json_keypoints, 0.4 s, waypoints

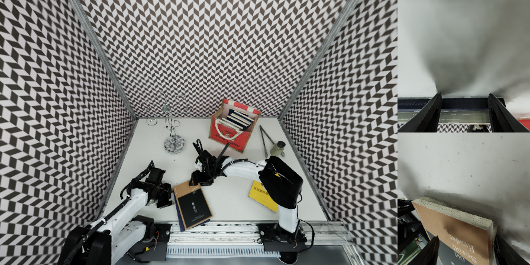R 213 89 32, -18 57 -80, 17 -79 -60, 62. L 150 216 15, 9 -36 -93, 98 21 1, 54. Camera -42 64 796, 63 1 -78, 0 -100 -1
{"right": {"points": [234.5, 20.8, 128.0, 206.2, 121.3, 56.2, 219.8, 57.3, 7.5]}, "left": {"points": [138.6, 259.2, 126.0, 185.7, 224.0, 15.1, 113.6, 208.3, 14.0]}}

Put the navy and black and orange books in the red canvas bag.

{"right": {"points": [233.6, 15.5, 160.8, 203.3, 130.4, 116.5, 212.1, 78.9, 53.1]}, "left": {"points": [136.0, 260.0, 124.0, 184.2, 224.9, 13.4, 111.6, 209.3, 11.7]}}
